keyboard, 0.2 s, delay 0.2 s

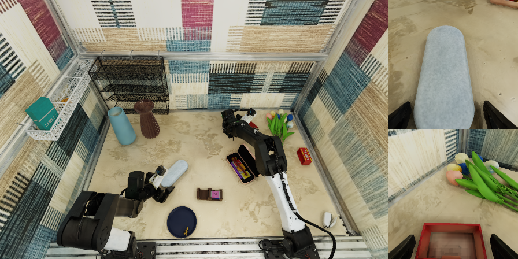R 307 830 708, 75 41 52, 57 1 -82, 92. L -140 854 383, 55 56 62, 75 1 -67, 87. Camera 875, -1 77 63, 100 1 0

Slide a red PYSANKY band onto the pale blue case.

R> w1
